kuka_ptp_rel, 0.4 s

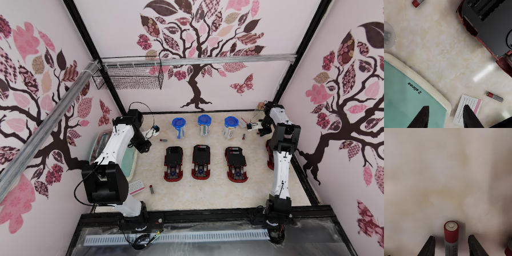R joints -13 149 133 -68 -1 -99, 508 -423 15, 9 -1 -100, 99 -8 9, 36. L joints 1 90 80 -71 1 46, 310 304 181, 18 0 -98, -70 -70 -13, 39. Camera -150 49 860, 65 0 -76, -3 -100 -3

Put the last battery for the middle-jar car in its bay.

R: PTP_REL {A1 0.01, A2 0.04, A3 0.07, A4 -0.02, A5 0.00, A6 0.01}
R: GRIP(37.2)
L: GRIP(38.8)
